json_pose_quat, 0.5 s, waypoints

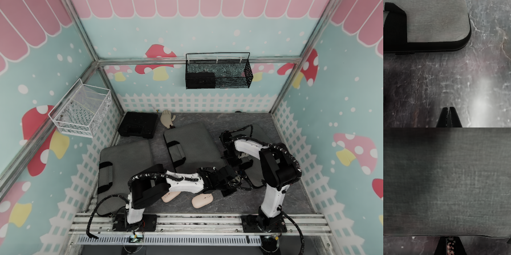R 312 -203 18, 5 -16 -99, -93 -37 1, 8. L 164 -178 73, 21 -69 -70, -95 -30 1, 0. Camera -124 34 883, 63 1 -77, 1 -100 0
{"right": {"position": [0.312, -0.203, 0.018], "rotation": [0.053, 0.825, -0.559, 0.068], "gripper": 0.008}, "left": {"position": [0.164, -0.178, 0.073], "rotation": [0.234, 0.745, -0.542, 0.312], "gripper": 0.000}}

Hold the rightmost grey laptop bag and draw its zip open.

{"right": {"position": [0.311, -0.203, 0.018], "rotation": [0.055, 0.825, -0.558, 0.066], "gripper": 0.007}, "left": {"position": [0.176, -0.203, 0.098], "rotation": [0.247, 0.738, -0.527, 0.342]}}
